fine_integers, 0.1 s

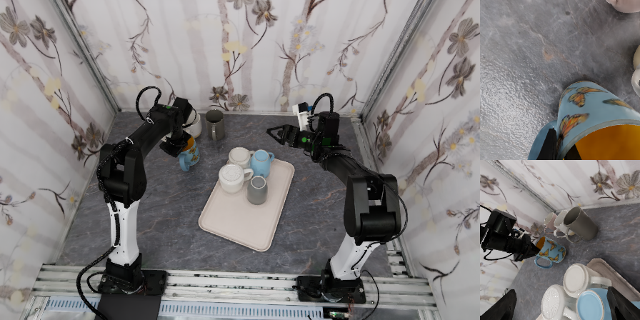R 454 -135 219, 47 84 -26, 50 -50 -71, 86. L 449 229 99, 16 14 -98, 86 -51 6, 8. Camera -142 -36 921, 56 2 -83, 4 -100 0
45447,-13507,21927,-19111,-2288,-8669,8621,44925,22892,9911,-26662,-15362,-3248,785

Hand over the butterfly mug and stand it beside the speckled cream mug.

45763,-13000,16321,-20285,1303,-5175,8757,44348,22979,9331,-26424,-15289,-2899,0
